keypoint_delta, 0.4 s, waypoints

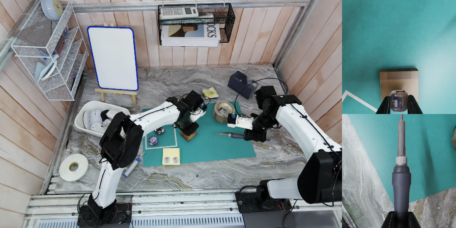R 289 748 391, -20 98 6, 31 0 95, 15. L 62 820 467, 22 96 19, 64 0 -76, 19. Camera 871, -2 83 56, 100 2 0

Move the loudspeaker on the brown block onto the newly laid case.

R500500500504501514495501486 L391480509499494529514492511
